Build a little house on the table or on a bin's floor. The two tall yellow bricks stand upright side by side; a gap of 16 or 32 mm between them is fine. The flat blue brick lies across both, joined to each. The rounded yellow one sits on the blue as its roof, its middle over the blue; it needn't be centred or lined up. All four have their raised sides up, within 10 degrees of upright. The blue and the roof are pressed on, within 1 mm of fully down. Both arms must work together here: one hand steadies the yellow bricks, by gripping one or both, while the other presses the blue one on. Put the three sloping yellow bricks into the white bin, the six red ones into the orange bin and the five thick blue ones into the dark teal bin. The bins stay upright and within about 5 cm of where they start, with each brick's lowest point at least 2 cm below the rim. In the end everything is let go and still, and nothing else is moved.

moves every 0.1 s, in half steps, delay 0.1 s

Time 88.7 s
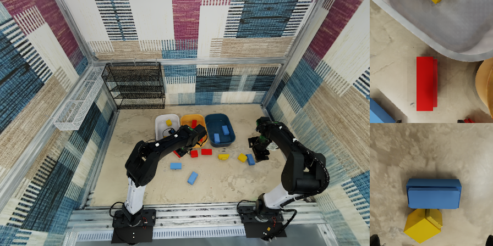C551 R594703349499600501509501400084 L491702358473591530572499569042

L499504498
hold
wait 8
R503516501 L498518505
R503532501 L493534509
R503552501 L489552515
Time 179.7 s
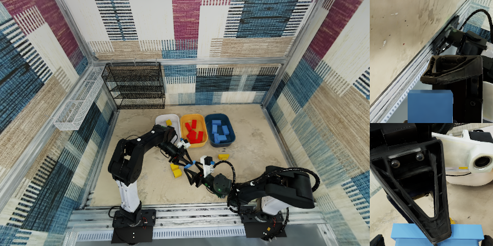C551 R503689328428512569566542562076 L504689328576545453552415503031

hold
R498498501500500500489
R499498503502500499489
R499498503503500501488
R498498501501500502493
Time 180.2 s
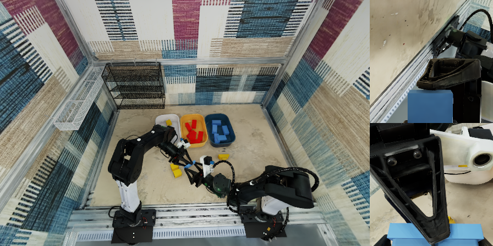C551 R503690328428513569566543561065 L504689328576545453552415503031

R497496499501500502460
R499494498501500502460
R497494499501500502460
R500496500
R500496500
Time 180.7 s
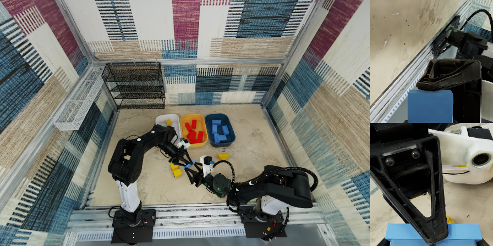C551 R503690328428513569567543561062 L504689328576545453553415503031

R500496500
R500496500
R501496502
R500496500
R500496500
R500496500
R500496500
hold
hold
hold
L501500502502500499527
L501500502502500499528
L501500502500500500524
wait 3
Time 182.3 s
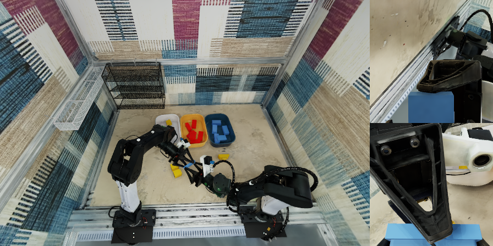C551 R503689328428512569566543561062 L504689328576545454552415502057

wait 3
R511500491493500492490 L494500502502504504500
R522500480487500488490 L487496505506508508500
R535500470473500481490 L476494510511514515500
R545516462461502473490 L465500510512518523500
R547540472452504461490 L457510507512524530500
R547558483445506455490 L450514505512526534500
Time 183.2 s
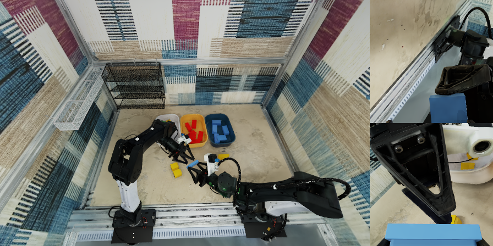C551 R507681325428518567565549557062 L504684331573551454554416493057

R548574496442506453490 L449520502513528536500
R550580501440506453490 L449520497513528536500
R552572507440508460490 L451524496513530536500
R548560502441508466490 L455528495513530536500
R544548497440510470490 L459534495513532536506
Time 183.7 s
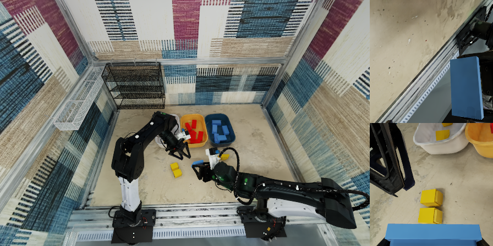C551 R513684326436547561576551540062 L499682334560565453563426477057

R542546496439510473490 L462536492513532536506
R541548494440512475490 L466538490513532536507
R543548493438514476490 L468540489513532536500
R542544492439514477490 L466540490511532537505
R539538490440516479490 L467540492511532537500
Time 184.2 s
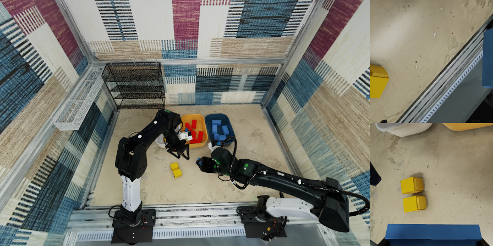C551 R520686330448572546584552514062 L496685335540580455568441456066

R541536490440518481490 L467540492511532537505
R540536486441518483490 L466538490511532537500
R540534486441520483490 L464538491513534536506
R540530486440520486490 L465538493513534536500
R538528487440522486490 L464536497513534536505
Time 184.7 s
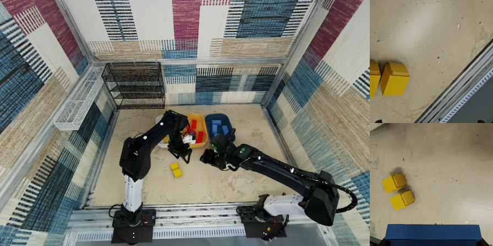C551 R525688334457586528587547487062 L494690335521589459566456439074

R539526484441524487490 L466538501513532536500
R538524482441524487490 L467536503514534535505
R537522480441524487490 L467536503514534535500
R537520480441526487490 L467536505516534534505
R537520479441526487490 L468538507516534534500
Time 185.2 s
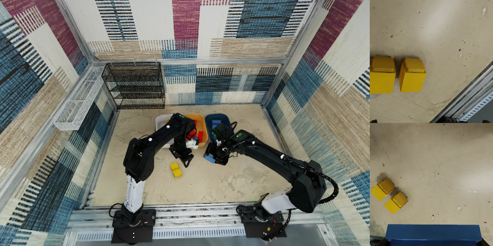C551 R530689337463593509584537460062 L493693334501594466560472425081

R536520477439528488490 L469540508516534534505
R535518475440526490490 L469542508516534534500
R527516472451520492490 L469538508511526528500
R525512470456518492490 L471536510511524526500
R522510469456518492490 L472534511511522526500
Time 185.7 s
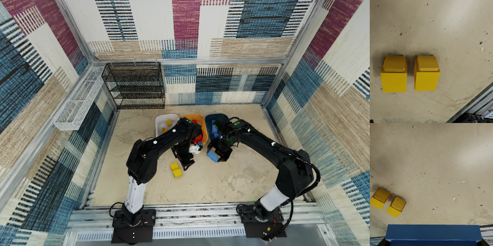C551 R534690339465593492576523440062 L491696334485596476549486414086

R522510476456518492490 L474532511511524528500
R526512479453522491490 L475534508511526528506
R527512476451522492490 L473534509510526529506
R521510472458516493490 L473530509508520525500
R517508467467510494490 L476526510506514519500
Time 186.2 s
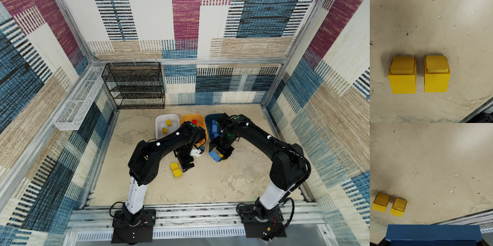C551 R536690341464591482569513429062 L491698334476596484541495409092

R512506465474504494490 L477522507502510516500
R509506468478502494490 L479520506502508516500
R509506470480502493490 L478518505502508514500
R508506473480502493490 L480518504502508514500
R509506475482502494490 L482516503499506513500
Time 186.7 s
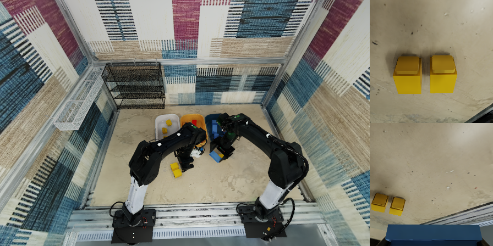C551 R537691340464590476567507426062 L489700335471595487537499407092

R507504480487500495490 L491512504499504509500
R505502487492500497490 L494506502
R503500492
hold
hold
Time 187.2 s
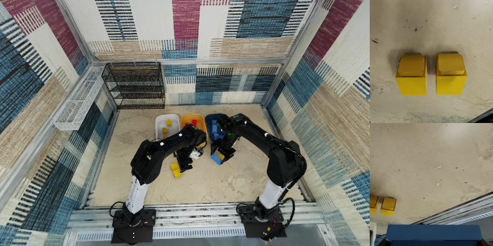C551 R538691337466589470566500425062 L488702335466593488535500406092

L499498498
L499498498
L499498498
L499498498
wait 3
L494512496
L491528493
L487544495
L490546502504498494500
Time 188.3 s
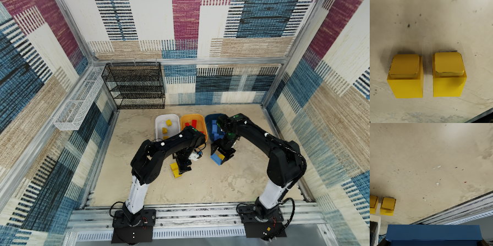C551 R538691337466589470566500425062 L486705333463592485535499406092

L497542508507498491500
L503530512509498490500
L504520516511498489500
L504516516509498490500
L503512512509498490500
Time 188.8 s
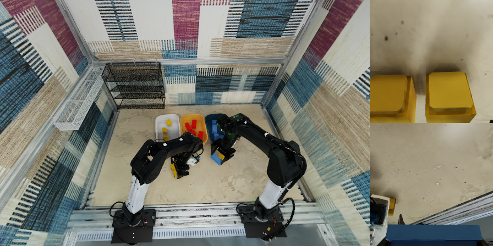C551 R538691337466589470566500425062 L483714331462591484534498406092

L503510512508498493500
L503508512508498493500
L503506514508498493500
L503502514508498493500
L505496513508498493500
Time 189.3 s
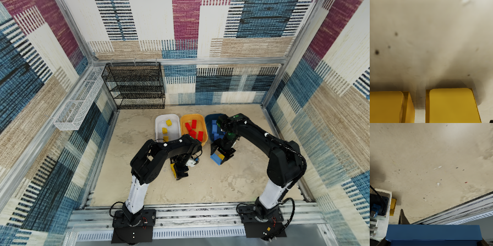C551 R538691337466589470566500425062 L482717331463592485535498406092

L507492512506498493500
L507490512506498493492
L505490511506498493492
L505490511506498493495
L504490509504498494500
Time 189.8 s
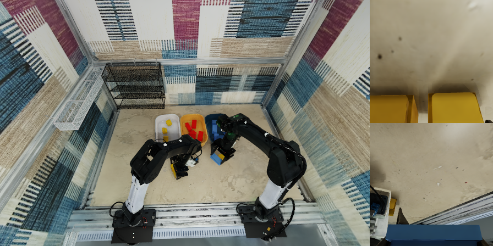C551 R538691337466589470566500425062 L482718332464592486535499406085

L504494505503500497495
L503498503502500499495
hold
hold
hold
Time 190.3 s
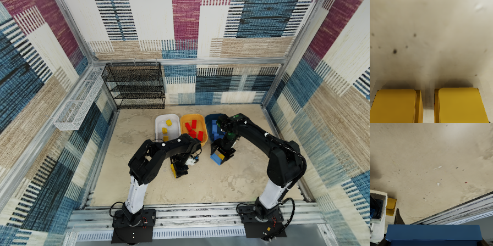C551 R538691337466589470566500425062 L482717333466593487536500407080

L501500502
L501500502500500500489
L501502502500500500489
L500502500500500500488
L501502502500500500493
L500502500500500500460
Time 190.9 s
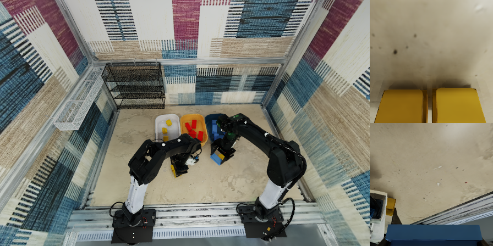C551 R538691337466589470566500425062 L483717333466593487536500407065

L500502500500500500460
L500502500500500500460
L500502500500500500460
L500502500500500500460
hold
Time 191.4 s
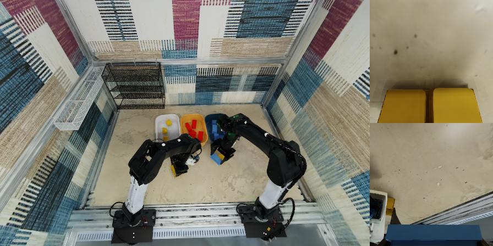C551 R538691337466589470566500425062 L483717333466593487536500407062

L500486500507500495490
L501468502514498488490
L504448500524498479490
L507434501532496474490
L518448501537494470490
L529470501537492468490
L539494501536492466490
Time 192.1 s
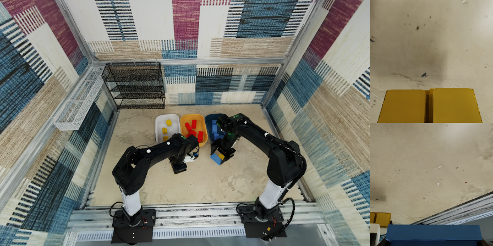C551 R538691337466589470566500425062 L484707333481598503537510408062

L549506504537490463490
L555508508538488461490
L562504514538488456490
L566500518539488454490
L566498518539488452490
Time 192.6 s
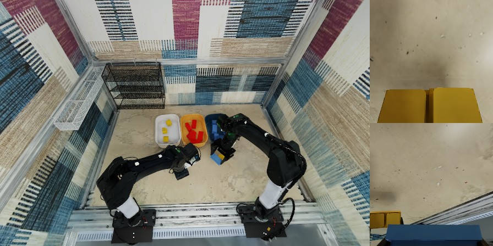C551 R538691337466589470566500425062 L490709330501598521542518411062

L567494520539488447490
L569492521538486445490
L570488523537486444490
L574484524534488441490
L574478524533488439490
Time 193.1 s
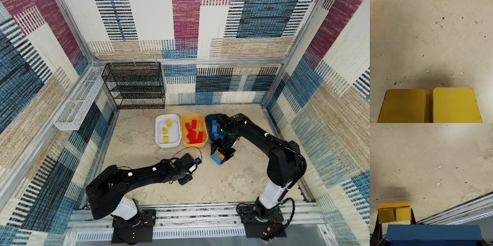C551 R538691337466589470566500425062 L497712328521591536550522416062

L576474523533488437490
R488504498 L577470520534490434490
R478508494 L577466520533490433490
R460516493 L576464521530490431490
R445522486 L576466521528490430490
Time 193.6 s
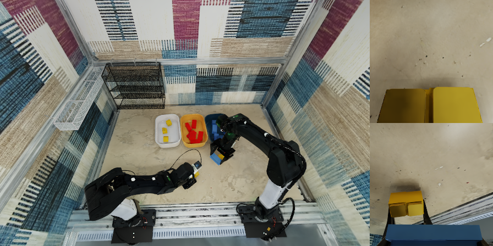C551 R538691337466589471566501425062 L506715327544575549557518420062

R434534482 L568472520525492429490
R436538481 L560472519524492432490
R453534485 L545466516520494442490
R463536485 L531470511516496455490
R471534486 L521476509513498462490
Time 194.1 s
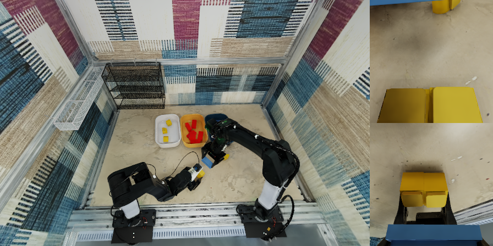C551 R527696335467590471567501426062 L515718329562553558564509424062

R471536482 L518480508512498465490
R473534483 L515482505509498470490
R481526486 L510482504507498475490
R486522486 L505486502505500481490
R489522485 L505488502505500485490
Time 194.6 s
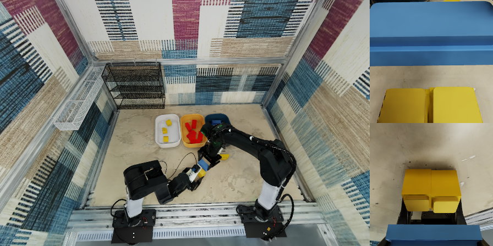C551 R522701333466590472566501425062 L517718330568542561565504424062

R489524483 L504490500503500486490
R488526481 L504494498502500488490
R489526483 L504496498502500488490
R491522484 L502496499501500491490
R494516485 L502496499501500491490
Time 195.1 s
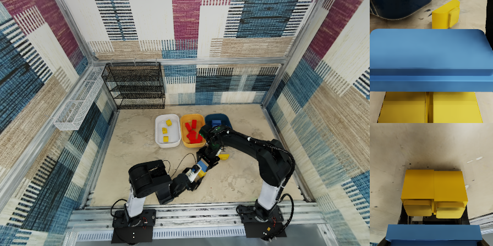C551 R520703332466590472566502425062 L517719330569539561566503425062

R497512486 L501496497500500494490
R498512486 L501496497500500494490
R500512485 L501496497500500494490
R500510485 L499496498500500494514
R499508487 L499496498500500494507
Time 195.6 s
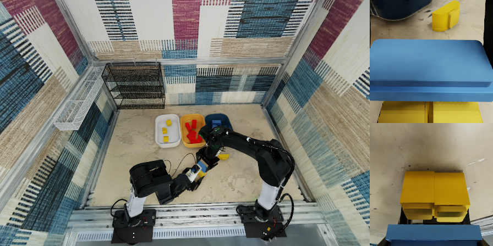C551 R520705332466590472565501424062 L517719330569538561566503425062

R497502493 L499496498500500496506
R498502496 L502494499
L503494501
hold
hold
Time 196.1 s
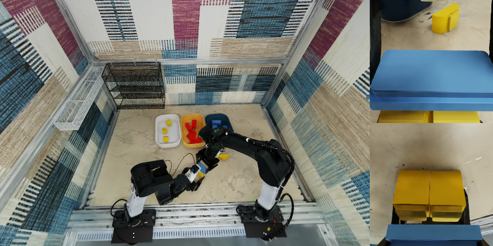C551 R520705331466589471566501425062 L517718330570537561566501425069

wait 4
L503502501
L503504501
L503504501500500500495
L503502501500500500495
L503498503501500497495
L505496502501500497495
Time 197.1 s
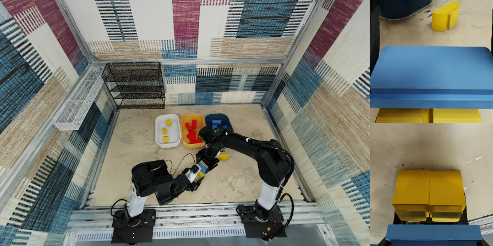C551 R520705331466589471566500425062 L517719330570537561566501425064

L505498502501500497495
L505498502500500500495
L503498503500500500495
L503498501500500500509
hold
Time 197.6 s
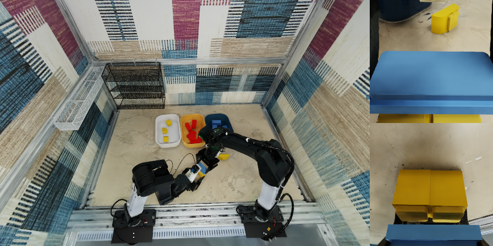C551 R520705331466589471566500425062 L518718330570536561566501425063

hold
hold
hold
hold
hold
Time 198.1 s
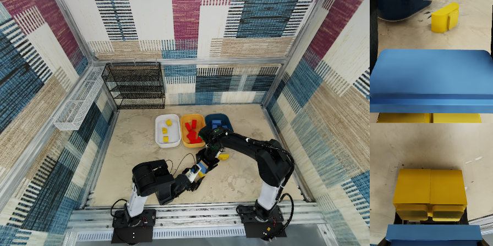C551 R520705331466589471566500425062 L518719330570537561566501425063

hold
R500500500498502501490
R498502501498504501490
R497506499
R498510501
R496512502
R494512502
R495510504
